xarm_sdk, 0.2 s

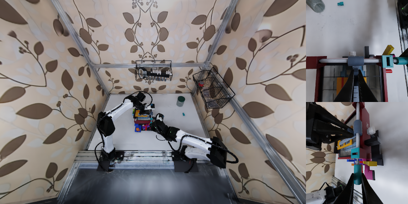R 207 -34 167, 59 55 -60, -3 -72 -69, 16. L 325 -4 171, -1 -52 -85, -100 3 0, 9. Camera -140 -64 896, 64 2 -77, 1 -100 -2
right.set_servo_cartesian([206.6, -33.5, 166.7, -130.7, -24.1, -27.4])
right.set_gripper_position(142)
left.set_servo_cartesian([325.0, -3.5, 171.2, -179.8, -31.6, -91.7])
left.set_gripper_position(78)

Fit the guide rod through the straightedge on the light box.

right.set_servo_cartesian([213.9, -33.4, 169.7, -131.0, -23.7, -27.2])
right.set_gripper_position(0)
left.set_servo_cartesian([323.6, -2.1, 170.5, -180.4, -31.0, -91.8])
left.set_gripper_position(0)
